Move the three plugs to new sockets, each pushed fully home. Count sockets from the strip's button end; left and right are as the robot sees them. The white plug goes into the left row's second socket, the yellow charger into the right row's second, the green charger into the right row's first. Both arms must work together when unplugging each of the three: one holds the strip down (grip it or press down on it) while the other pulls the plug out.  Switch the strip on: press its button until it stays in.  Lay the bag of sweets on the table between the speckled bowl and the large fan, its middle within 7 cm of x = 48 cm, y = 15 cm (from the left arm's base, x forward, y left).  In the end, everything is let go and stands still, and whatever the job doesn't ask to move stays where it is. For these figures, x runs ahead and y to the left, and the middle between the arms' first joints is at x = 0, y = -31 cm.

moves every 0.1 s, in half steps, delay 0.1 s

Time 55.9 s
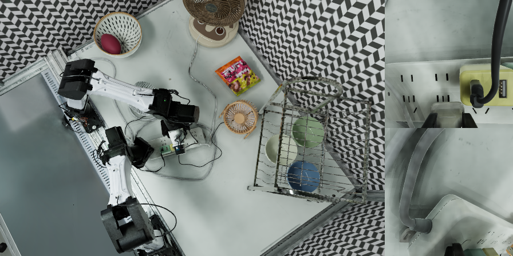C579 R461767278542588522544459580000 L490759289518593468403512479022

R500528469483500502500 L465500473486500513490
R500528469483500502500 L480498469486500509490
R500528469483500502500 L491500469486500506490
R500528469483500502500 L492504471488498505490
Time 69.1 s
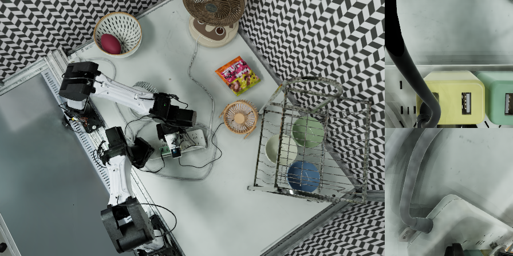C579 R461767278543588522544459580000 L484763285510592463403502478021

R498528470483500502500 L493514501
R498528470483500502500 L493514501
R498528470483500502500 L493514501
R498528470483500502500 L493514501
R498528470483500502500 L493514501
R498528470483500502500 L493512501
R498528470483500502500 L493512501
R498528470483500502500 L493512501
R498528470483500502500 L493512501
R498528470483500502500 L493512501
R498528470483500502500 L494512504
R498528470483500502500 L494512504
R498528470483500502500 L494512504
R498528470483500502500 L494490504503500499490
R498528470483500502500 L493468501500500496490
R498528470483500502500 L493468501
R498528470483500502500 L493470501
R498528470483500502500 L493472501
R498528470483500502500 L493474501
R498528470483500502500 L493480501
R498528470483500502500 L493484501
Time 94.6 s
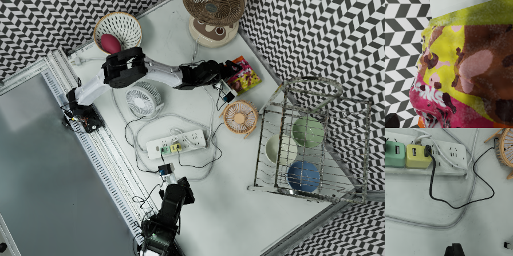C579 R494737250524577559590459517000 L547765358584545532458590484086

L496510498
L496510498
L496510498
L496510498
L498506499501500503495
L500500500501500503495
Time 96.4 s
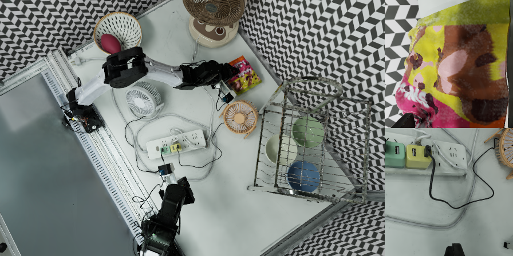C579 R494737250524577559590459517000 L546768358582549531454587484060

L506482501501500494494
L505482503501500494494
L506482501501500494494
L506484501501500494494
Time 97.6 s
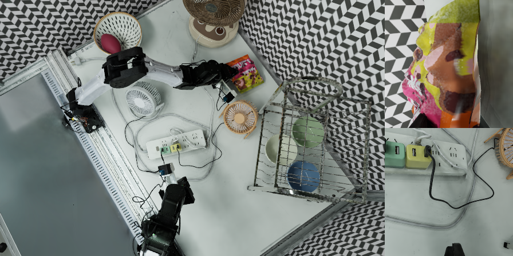C579 R494737250524577559590459517000 L547766358583546531456589485037

L500494500500500500494
L500494500500500500494
L500496500500500500494
L500494500500500500494
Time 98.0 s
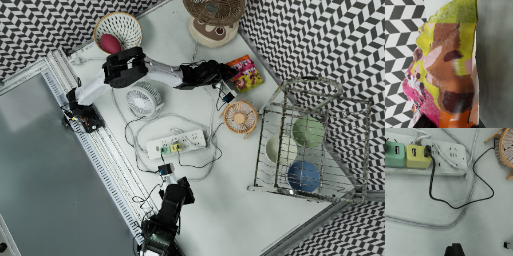C579 R494737250524577559590459517000 L547766358583547531456589485032

L500494500500500500494
L500494500500500500495
L500494500500500500507
L500494500
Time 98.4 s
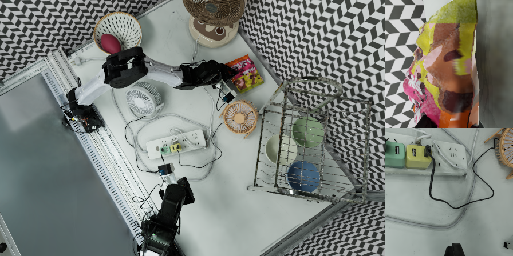C579 R494737250524577559590459517000 L547766358583547531456588485030

L487482495
L475468492
L441458483500494500500
L416452479501486498500
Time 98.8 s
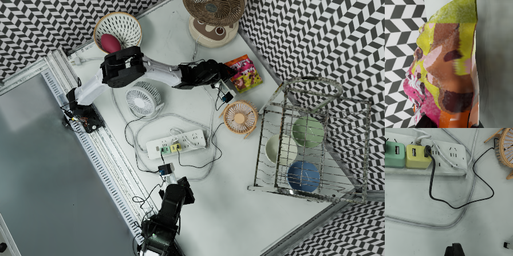C579 R494737250524577559590459517000 L545764357582547531455588484030

L386462477499474497500
L377468473498464495500
L369478491498452495500
L366480516499444493500
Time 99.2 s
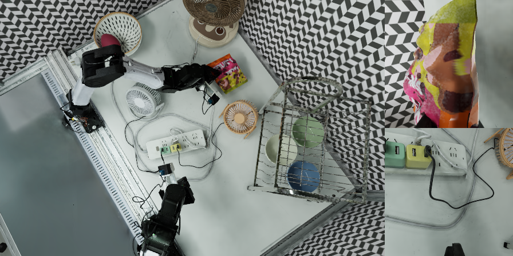C579 R494737250524577559590459517000 L526759354577550540454586480030

L368484556500434491500
L369490581502430492500
L373496599501428494500
L371506607501428498500
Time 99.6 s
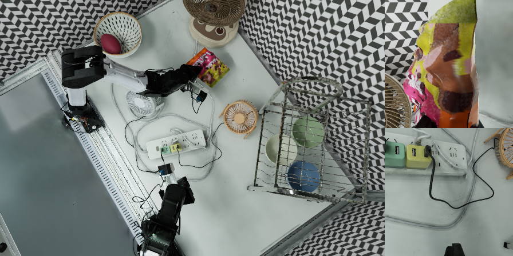C579 R494737250524577559590459517000 L507754359564548560463588469030

L367512618500426500500
L366516616502428501500
L372522614501434503500
L377526612500438504500
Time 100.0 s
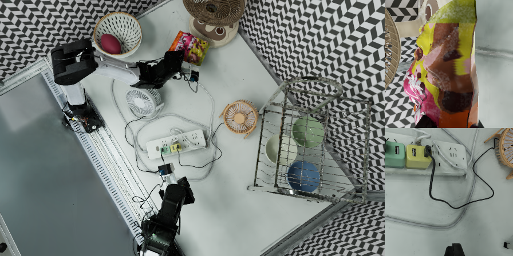C579 R494737250524577559590459517000 L490753377541547578478589459030

L389530616500448504500
L399534619500454504500
L417540608500464504500
L435548597500472504500
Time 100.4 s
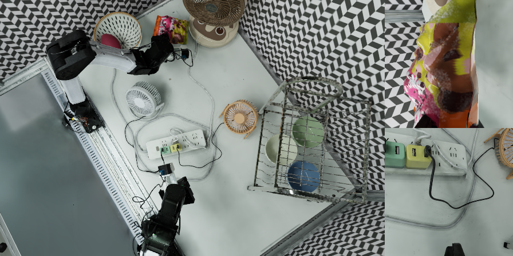C579 R494737250524577559590459517000 L473754396518547586490588454030

L465558568500484504500
L487560547501492503500
L502558526
L507554517
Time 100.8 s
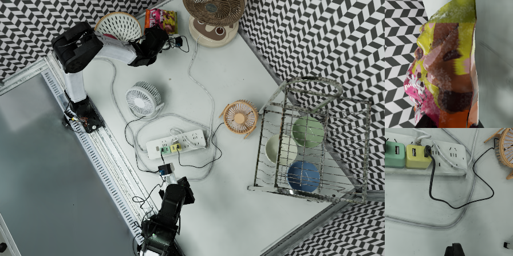C579 R494737250524577559590459517000 L465761408507548588493588453030

L508538511
L504526509
L501518507
L499518506
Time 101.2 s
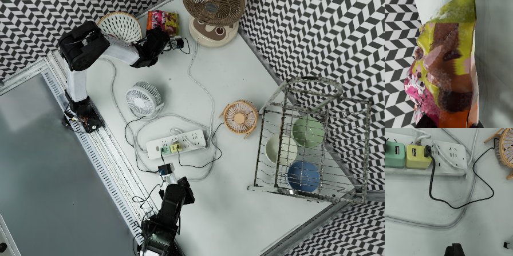C579 R494737250524577559590459517000 L467764408509547588493588453030

L498520504
L498520504
L499514502
L497508501
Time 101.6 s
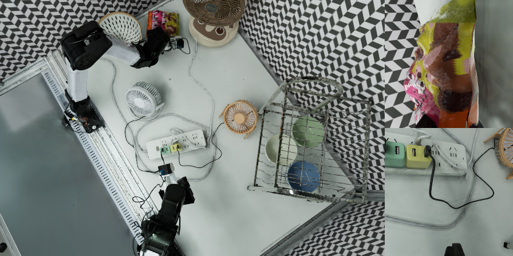C579 R494737250524577559590459517000 L467766409509547588494589454030

L496508498
L495506497
L495506497
L496506498
L496506498
L496506498
L496506498
L496506498
L496504498
L496504498
L496504498
L496504498
L496504498
L496504498
L496504498
L496504498
L496504498499500502535
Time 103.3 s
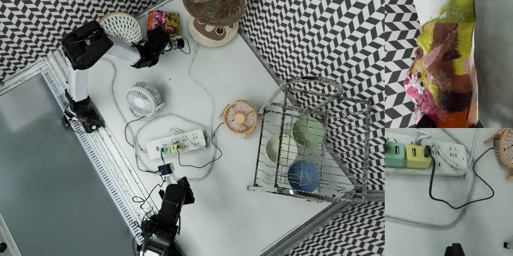C579 R494737250524577559590459517000 L467766409509546588494589454030

L496504498499500502535
L498502499500500500520
hold
L502496501
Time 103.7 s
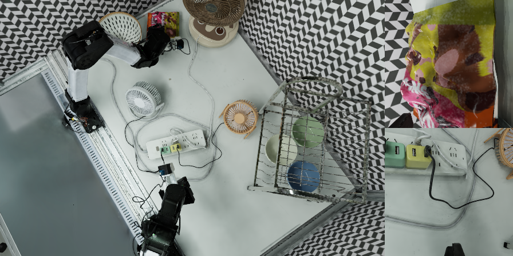C579 R494737250524577559590459517000 L467767409508547588493588453064

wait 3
L499494484
L499492468
L497490449
L495488435
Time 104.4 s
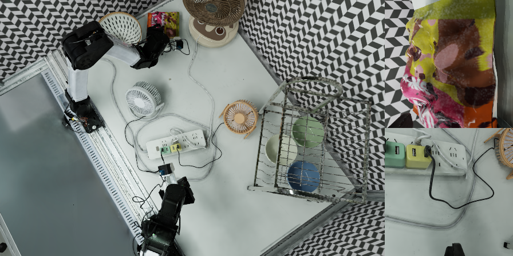C579 R494737250524577559590459517000 L465767408507546588493589454064

L499460432494502495500
L498432438489502490500
L498396456484502483500
L499378468481502481500
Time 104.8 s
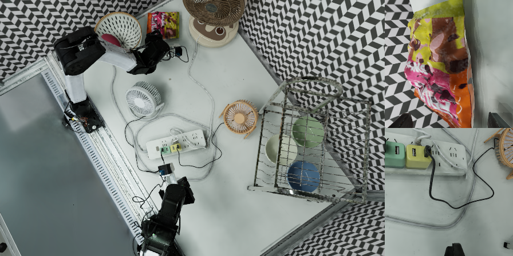C579 R494737250524577559590459517000 L465762399509548587493587452064

L501392471477506484500
L506410476476508485500
L502440474478508491500
L499458475480506494500
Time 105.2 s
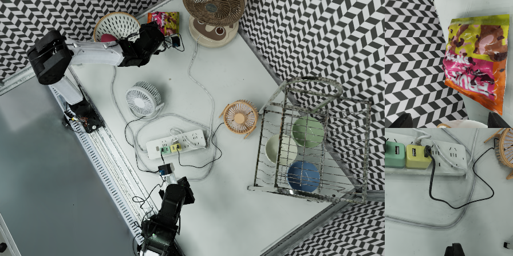C579 R494737250524577559590459517000 L466744396515553584501585447064

L499472484484504496500
L501478489489502495500
L504478493494502495500
L505476496497502492500
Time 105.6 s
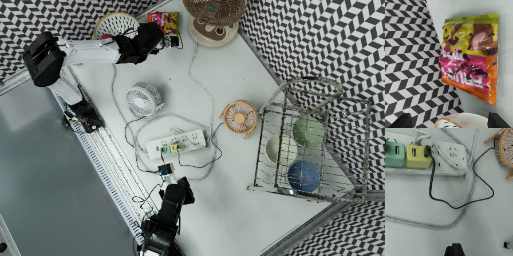C579 R494737250524577559590459517000 L465743394516558580499581441064

L506472496498502490500
L508470497499500488500
L507472499500500491500
L506480501501500494500
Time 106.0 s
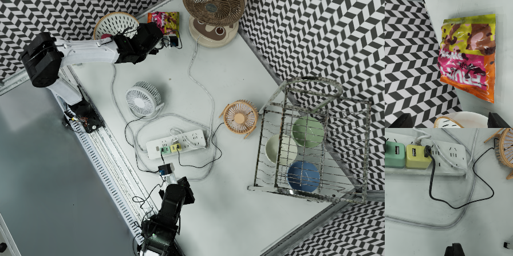C579 R494737250524577559590459517000 L465741393517559579500580440064

L503494499
hold
hold
hold
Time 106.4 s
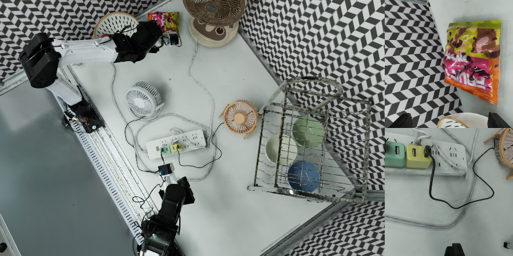C579 R494737250524577559590459517000 L466739394518559579502580440064

hold
hold
hold
hold
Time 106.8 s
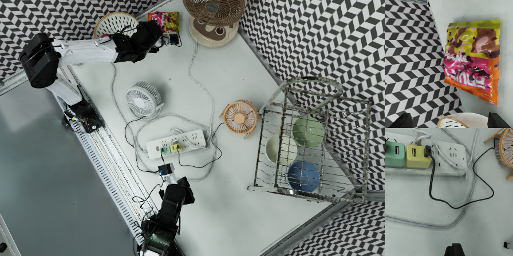C579 R494737250524577559590459517000 L466739394518559579502580440064

hold
hold
hold
hold
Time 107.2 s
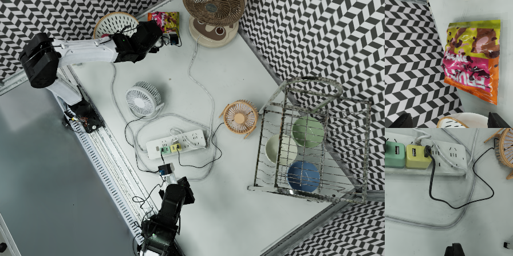C579 R494737250524577559590459517000 L466739394518559579502580440064

hold
hold
hold
hold
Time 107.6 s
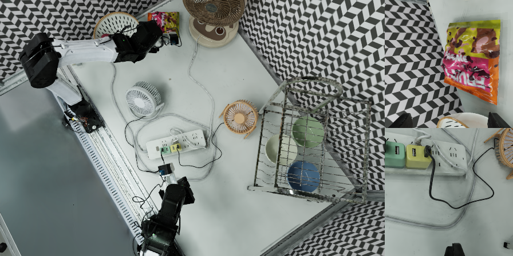C579 R494737250524577559590459517000 L466739394518559579502580440064

done
